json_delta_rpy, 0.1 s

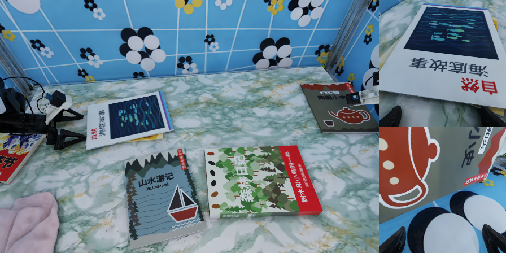R 489 -591 57, 51 -30 -80, 84 1 54, 93. L 512 324 13, 28 -81 -52, -95 -33 0, 93. Camera 21 3 542, 65 -2 -76, -7 -100 -3

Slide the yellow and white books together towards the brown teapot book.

{"left": {"position": {"x": -4.9, "y": -9.7, "z": -0.1}, "rotation": {"roll": 0.2, "pitch": 0.0, "yaw": 0.1}}}
